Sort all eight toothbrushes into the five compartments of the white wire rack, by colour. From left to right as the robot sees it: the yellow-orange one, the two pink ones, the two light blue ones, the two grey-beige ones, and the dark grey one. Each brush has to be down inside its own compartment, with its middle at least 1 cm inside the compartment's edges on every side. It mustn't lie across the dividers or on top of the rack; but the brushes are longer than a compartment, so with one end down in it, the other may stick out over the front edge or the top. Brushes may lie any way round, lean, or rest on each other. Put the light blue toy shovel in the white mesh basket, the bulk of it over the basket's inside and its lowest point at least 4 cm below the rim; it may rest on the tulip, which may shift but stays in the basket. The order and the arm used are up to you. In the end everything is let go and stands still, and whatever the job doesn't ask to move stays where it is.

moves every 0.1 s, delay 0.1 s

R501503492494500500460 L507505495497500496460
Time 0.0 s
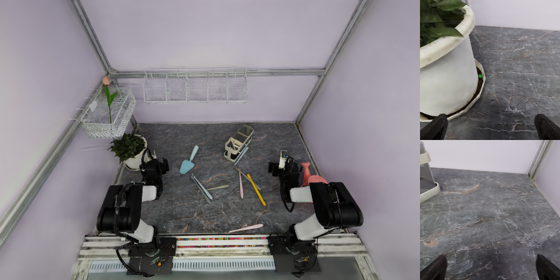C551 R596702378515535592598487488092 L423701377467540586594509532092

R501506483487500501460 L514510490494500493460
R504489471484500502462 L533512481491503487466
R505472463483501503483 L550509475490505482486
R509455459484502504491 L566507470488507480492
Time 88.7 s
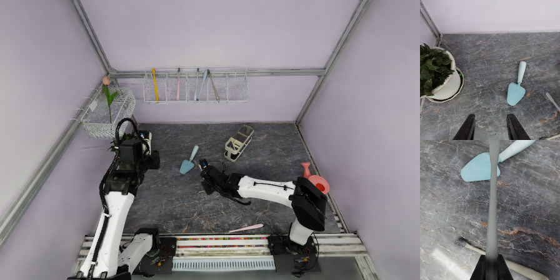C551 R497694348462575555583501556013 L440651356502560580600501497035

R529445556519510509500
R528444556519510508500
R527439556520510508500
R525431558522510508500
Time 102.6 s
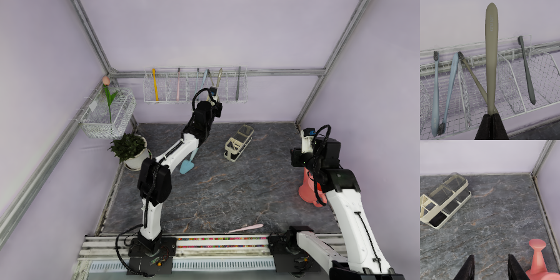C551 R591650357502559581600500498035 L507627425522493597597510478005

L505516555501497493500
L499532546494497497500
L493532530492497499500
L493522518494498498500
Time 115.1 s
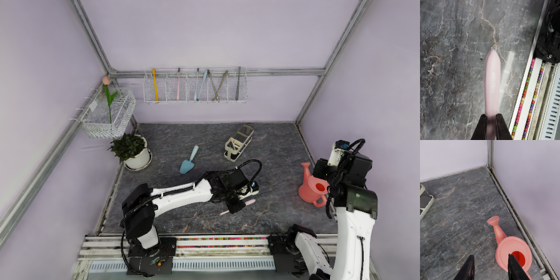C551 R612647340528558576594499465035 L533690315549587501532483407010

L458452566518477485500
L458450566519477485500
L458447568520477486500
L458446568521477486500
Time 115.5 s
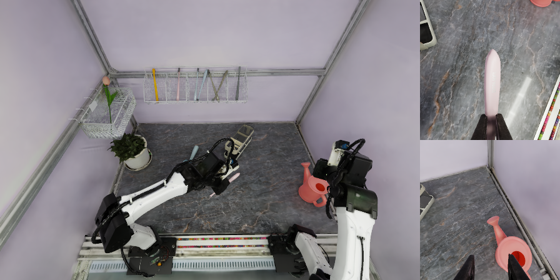C551 R612647340528558576594499465035 L518675336557577528554491416010

L457445568522477487500
L458442568523477488500
L457437569525477488500
L456429570527477488500
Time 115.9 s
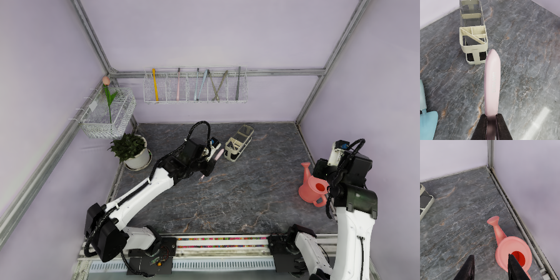C551 R612647340528558576594499465035 L504664356553566554573497432010

L455422570529477488500
L454420570530478489500
L454423569529478490500
L454429569528479492500
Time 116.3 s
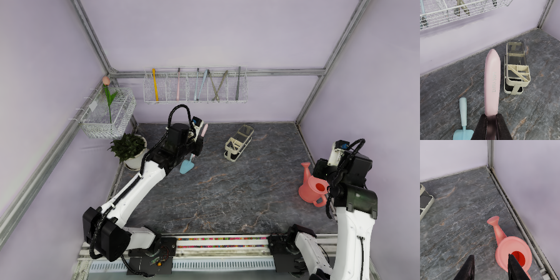C551 R612647340528558576594499465035 L491648374543549576586502449010

L453431567528479493500
L451430566528479494500
L449428564528480494500
L448427563528480495500
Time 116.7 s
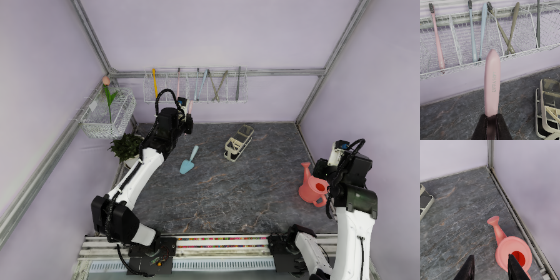C551 R612647340528558576594499465035 L475632398525527593596505473010

L448428561528481496500
L449431559527482496500
L457444560524486497500
L464456562520489498500
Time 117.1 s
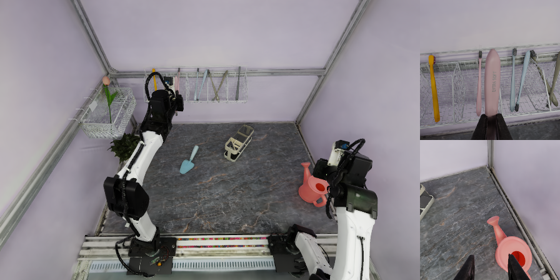C551 R612647340528558576594499465035 L462617417509508599599505490010

L476476561515493499500
L485491558511496500500
L491505543506498500500
L493510530503498501500
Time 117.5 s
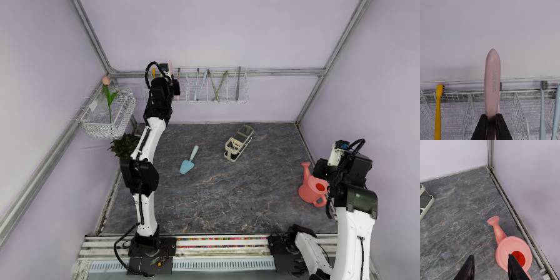C551 R612647340528558576594499465035 L454611440501493600600503500010

L492514519500498501500
L492513516500498501500
L492516516499499502500
L492521518498499502500
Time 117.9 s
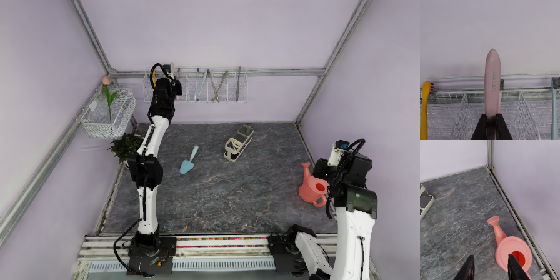C551 R612647340528558576594499465035 L455617447500495600600504500010

L491522517498499502500
L491519516
L492510510
L492500506
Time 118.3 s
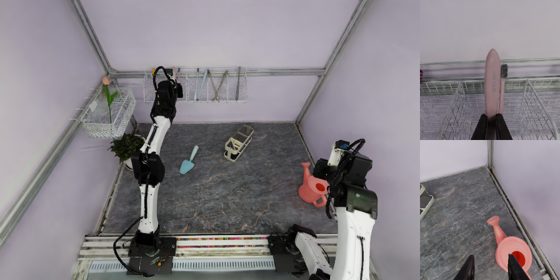C551 R612647340528558576594499465035 L454624451500499600600504500010

L493495503502499501514
L493494503502499501514
L493496503502499501510
L493500503
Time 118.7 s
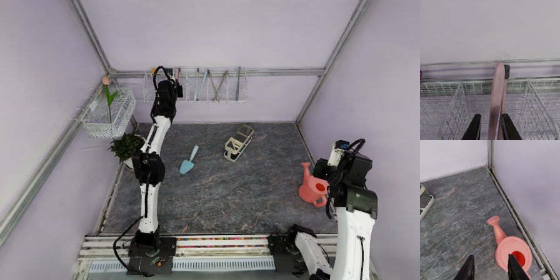C551 R612647340528558576594499465035 L454624452500499600600504501023

L494503503
L495502503
L498500502
L501498501
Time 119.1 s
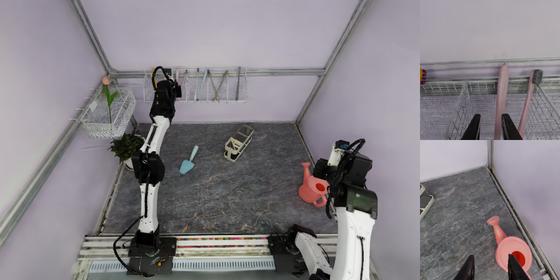C551 R612647340528558576594499465035 L452625452498499600600505502024

L502495499
L501493498
L501493498
L501495498
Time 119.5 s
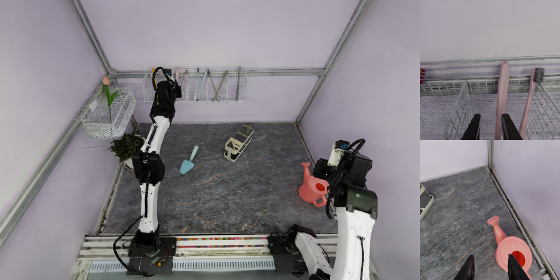C551 R612647340528558576594499465035 L452626453498499600600505502024

L501496498
L501497499
L501497499
L501497499
L501498499
L501498499
L500498499
hold
L500489492
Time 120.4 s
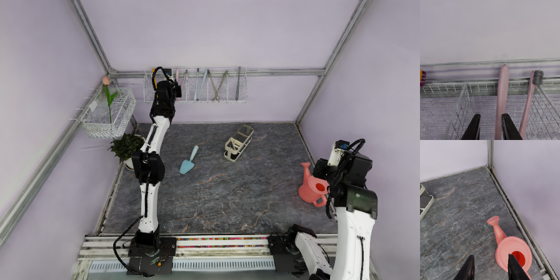C551 R612647340528558576594499465035 L452625453499498600600505502024

L500479485501500500500
L499460467503500500500
L498441449506499499500
L498447429505500499500
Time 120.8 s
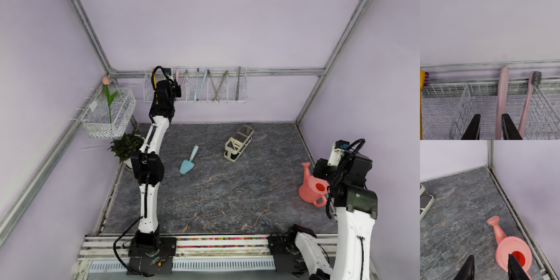C551 R612647340528558576594499465035 L452622450499498600600505501024

L499460419504500499500
L508508429493502501529
L515548446483504502529
L520584467472506503515
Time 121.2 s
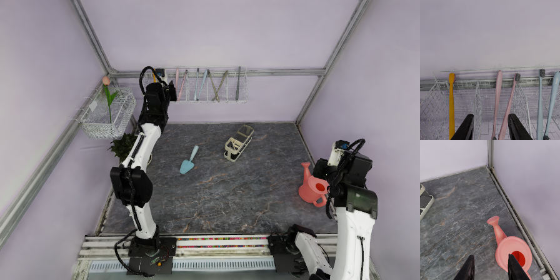C551 R612647340528558576594499465035 L452612426501499600600505499044

L521606477465506503500
L521609478463506503500
L522603471464507503500
L522592467466507502500
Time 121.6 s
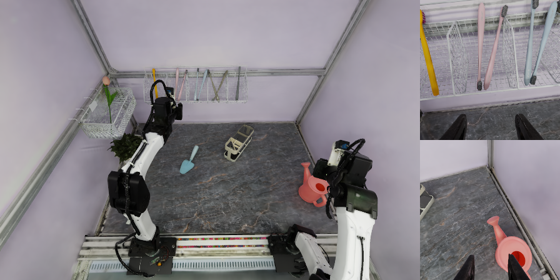C551 R612647340528558576594499465035 L457637420505525597599508493052

L521586465467507501500
L521586464467506501500
L520591464466505502500
L521599465465505503500
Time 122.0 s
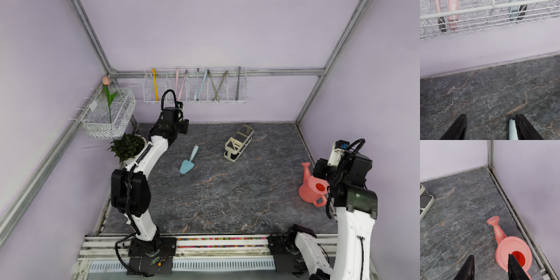C551 R612647340528558576594499465035 L465662411511555583598506482052

L520606465463505504500
L518601467465504504500
L515590468468503504500
L511566475477502503500
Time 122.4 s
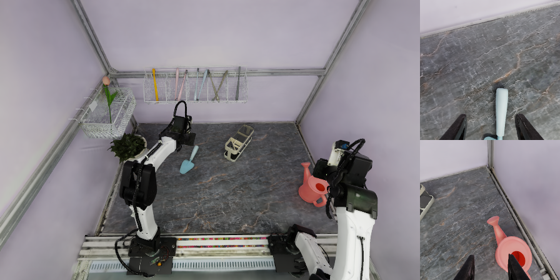C551 R612647340528558576594499465035 L472688404514577562597503474052

L508545482484501502500
L504525487490500501500
L501515490493499501500
L500511492495499501500
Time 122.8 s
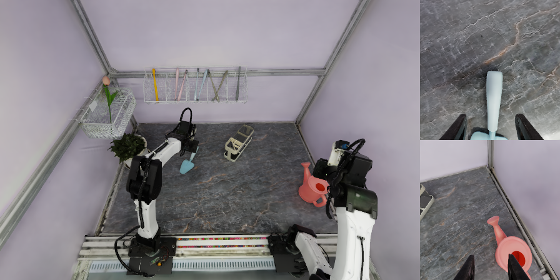C551 R612647340528558576594499465035 L474700400513585551596502472052

L500511492495499501500
L500511492495499501500
L501511492495499501500
L500510493496499500500
L500508495496499500500
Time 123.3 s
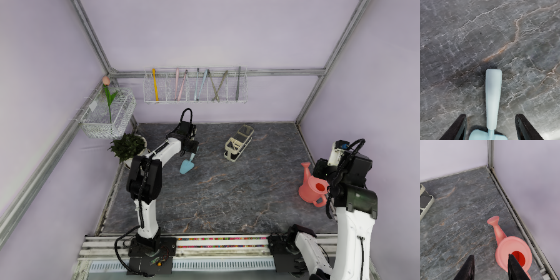C551 R612647340528558576594499465035 L474701399513586549596501472052

L499505497
L499504497
hold
hold
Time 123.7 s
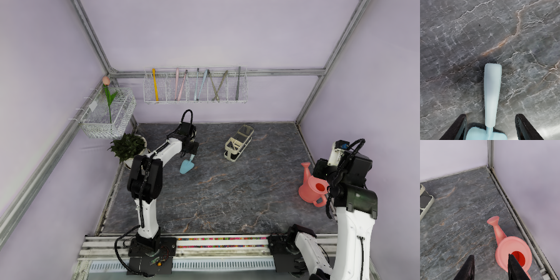C551 R612647340528558576594499465035 L474703398513588547596501473052

hold
L502502504502502500500
L504506508504505499500
L504516510504506499500
L503526510504507500500
L501532506502506501500
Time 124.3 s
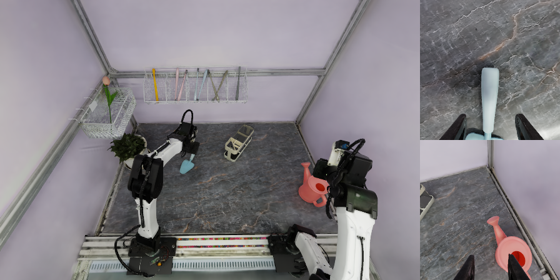C551 R612647340528558576594499465035 L476704399515587548596500470052

L499530504501505501500
L499524504502503500500
L498520505503502500500
L497519503
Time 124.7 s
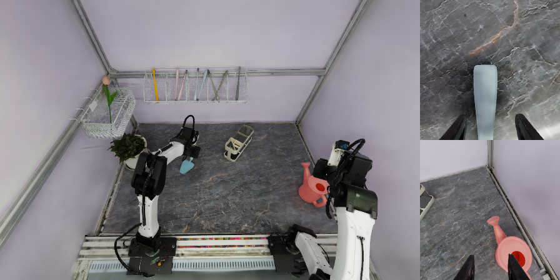C551 R612647340528558576594499465035 L476714399516587546594499467052

L496520502502501501500
L496515501
L496511502501501501500
L496507502501501501460
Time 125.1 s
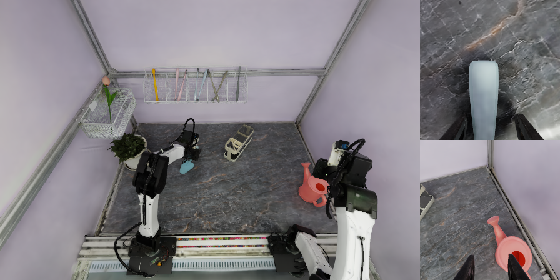C551 R612647340528558576594499465035 L476718399517587546594499467052

L496506502501501501460
L496506501501501501465
L496505501501501501477
L496506501501501501477
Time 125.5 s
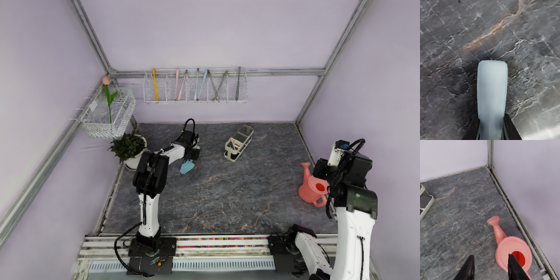C551 R612647340528558576594499465035 L476719399517588545594499467023

L495506501501501501477
L496505501
L496505501
L494501497499501502490
L493496492496500502490
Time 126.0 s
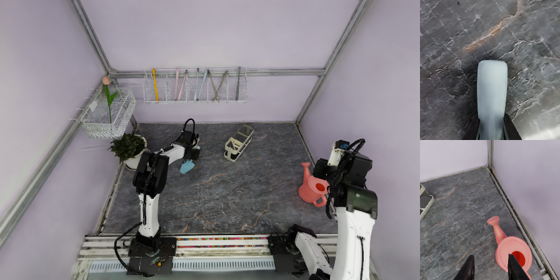C551 R612647340528558576594499465035 L476719399517587546594499466023

L494481491495500502490
L494466491495499502490
L496459496498499501490
L499452503503499500490
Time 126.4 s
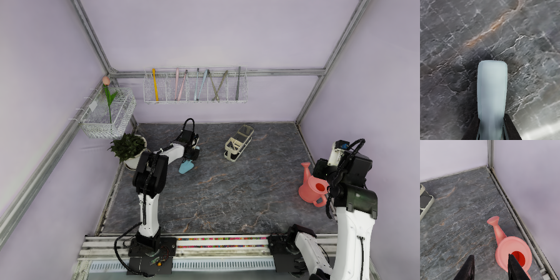C551 R612647340528558576594499465035 L476719398517589543594499465023

L501456506505499499490
L501460506505499499490
L501466504505499499490
L500469503504499499490
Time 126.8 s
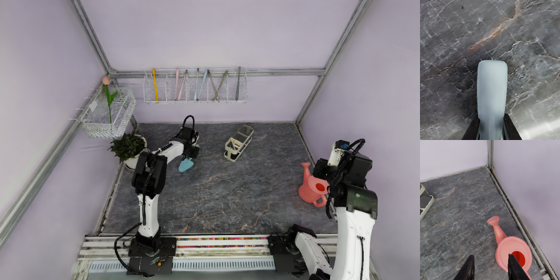C551 R612647340528558576594499465035 L476714398516589542594499465023

L500470503504499499490
L500470503504499499490
L501471504505499499490
L501479504504499499490
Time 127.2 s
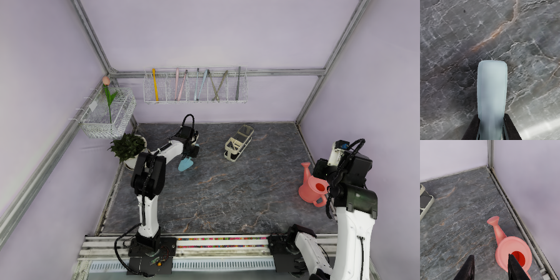C551 R612647340528558576594499465035 L475712398516589542594499465023

L500492501
L500503499
L500507498
L500507498
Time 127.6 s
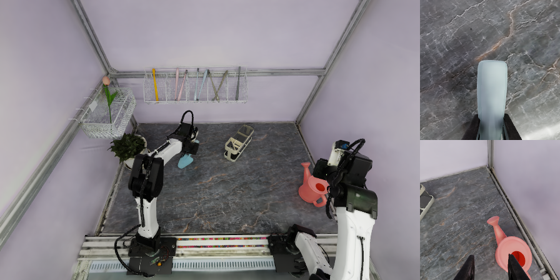C551 R612647340528558576594499465035 L476705399517587547594500465023

L501506499
L501506500
L500506500
L501505500
L501505500
L501505500
L500505500
L498495500502500499490
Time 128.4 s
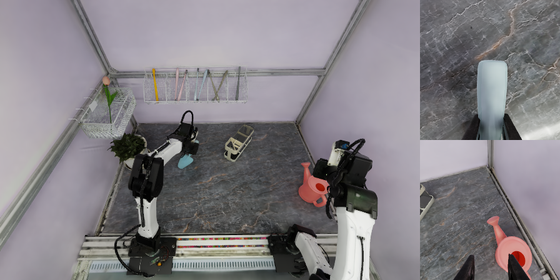C551 R612647340528558576594499465035 L475705399517587546594500466023

L495483500504500498490
L485461498509498496490
L475438497513497495490
L466415497518495494490
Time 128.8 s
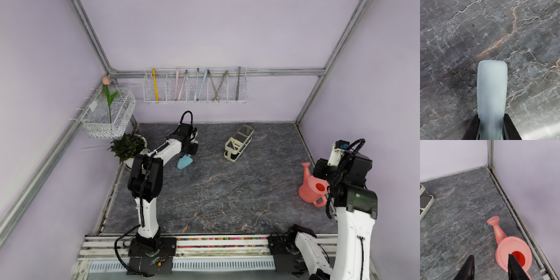C551 R612647340528558576594499465035 L473704398516587547595500467023

L464402498522495493490
L464406494521496494490
L465416491518497495490
L466422491517497496490
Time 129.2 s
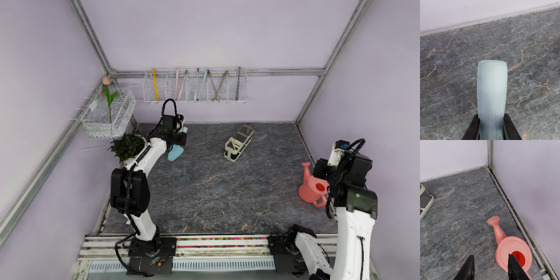C551 R612647340528558576594499465035 L461676400516573566597500476023

L466420492517497497490
L467411494520497498490
L467403494522498499490
L467402493523498500490
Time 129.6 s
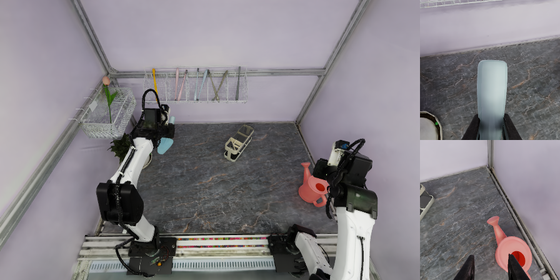C551 R612647340528558576594499465035 L449656399513562577599500483023

L467404491522497501490
L467406490522497502490
L467405489522497503490
L465400489526497504490
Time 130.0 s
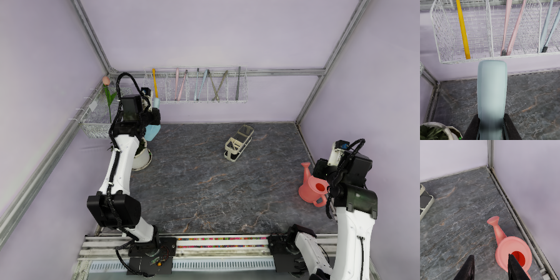C551 R612647340528558576594499465035 L436629400507544589600502491023

L464397491528497506490
L458405492531495508490
L453411494533494511490
L444434497528491511490
